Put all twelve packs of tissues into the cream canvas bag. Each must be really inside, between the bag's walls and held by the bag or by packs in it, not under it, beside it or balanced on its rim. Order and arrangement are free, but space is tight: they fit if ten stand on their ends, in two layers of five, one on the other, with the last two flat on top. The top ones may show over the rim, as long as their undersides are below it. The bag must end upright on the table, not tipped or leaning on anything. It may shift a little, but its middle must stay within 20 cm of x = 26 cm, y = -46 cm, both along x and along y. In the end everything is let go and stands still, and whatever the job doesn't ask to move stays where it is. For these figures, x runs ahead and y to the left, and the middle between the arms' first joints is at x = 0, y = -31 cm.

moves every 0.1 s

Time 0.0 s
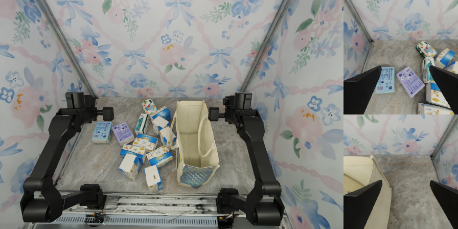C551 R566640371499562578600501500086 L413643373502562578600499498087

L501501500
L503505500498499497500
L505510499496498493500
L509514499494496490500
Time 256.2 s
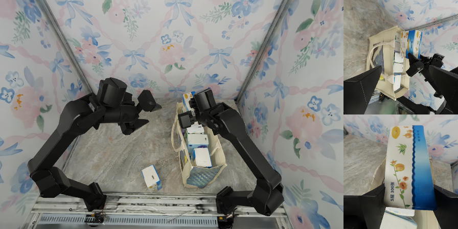C551 R530631359486569571596491527052 L485611340568557545559420511086

R500503501496503502490 L499505498
R500503501496503502490 L500503498500500502500
R501504501496503502490 L500505499
R501505500495504503490 L499504498499499502500
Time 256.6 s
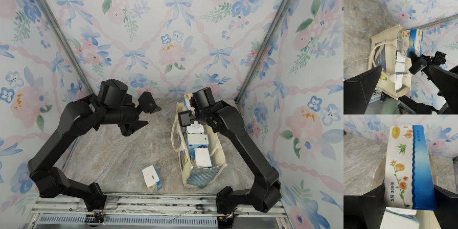C551 R530632359487572568597495523052 L485612339567559545561422512086

R501505500494504503490 L499505498
R501504500494504503490 L499504498499499502500
R501505500494504503490 L500505498
R500504500496503501490 L501503498
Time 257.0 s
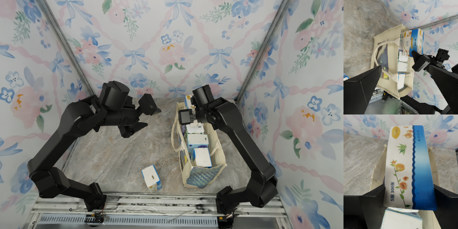C551 R530634359488577563598501518051 L485614338565561545563423513086

R500502500 L500502499
hold
hold
hold
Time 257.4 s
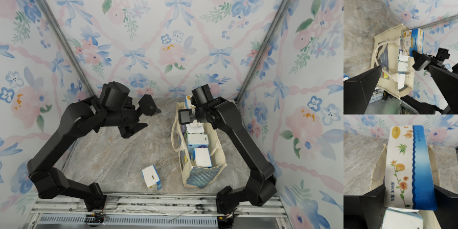C551 R530634359489577563599501517051 L485614338565561545563423514086

hold
L504510499497499503500
L511535492491498509500
L516567481483496518500
L515593468479494527500
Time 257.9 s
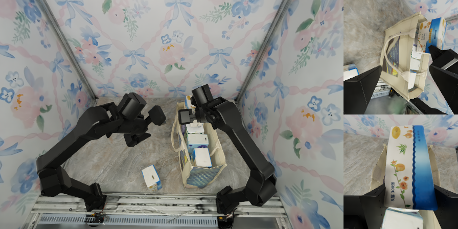C551 R530634359489577563599501517050 L489632332552577537574438526086

L505604457482493534500
L491602451489493539500
L478587453497493538500
L472568461503496534500
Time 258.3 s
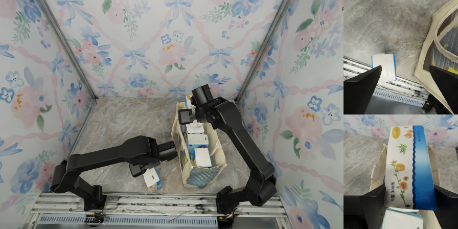C551 R530634359489577563599501517050 L485665315508595529590480539086

L473547472506499527500
L481526484505500517500
L492510494503500507500
L498502499
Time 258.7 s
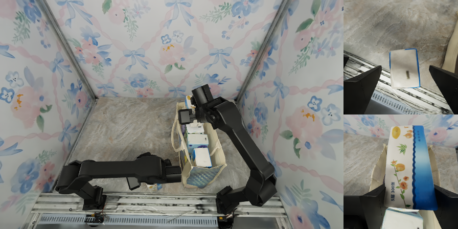C551 R530634359489577563599501517050 L477678308484592536592501539086

hold
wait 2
L499506500500498500495
L500512500500497500495
L500515500500496500500
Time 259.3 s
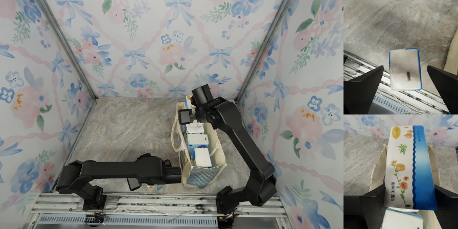C551 R530634359489577563599501517051 L477681308483592536591501541080

L500515500499496500500
L500515500499496500500
L500515500500496500500
L501515500500496500500
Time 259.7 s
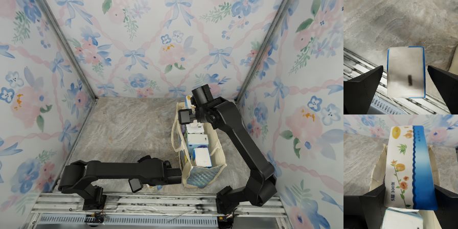C551 R530634359489577563599501517051 L476687308481592534589501546081

L501514499500497500500
L500512500
L500512500
R500500500500500500520 L500508500500500500460
